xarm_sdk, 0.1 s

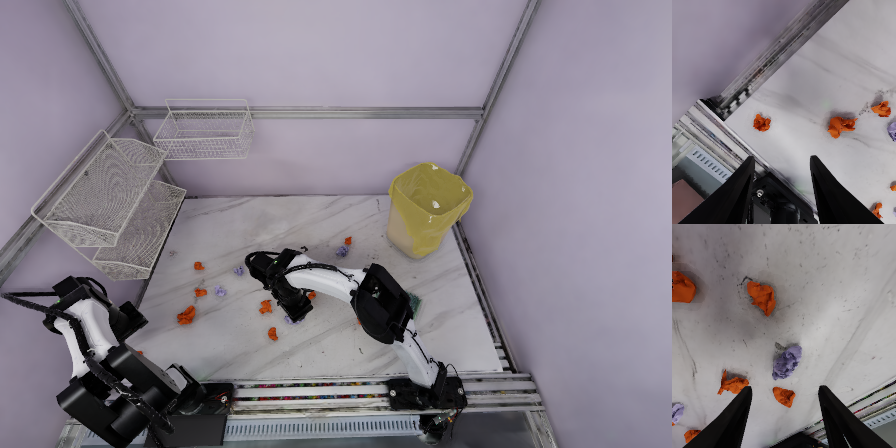R 220 55 71, 2 1 -100, -77 -64 -2, 65. L 141 470 120, 13 15 -98, 74 -67 0, 52. Camera -130 -48 897, 63 -3 -78, -3 -100 2
right.set_servo_cartesian([219.8, 54.8, 71.1, -178.9, -0.5, -50.3])
right.set_gripper_position(593)
left.set_servo_cartesian([141.1, 470.3, 120.1, -179.8, -11.5, 48.1])
left.set_gripper_position(471)

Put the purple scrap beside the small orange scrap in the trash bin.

right.set_servo_cartesian([214.4, 58.1, 64.2, -180.1, 0.2, -50.7])
right.set_gripper_position(595)
left.set_servo_cartesian([141.2, 470.3, 120.1, -179.9, -11.5, 48.0])
left.set_gripper_position(475)
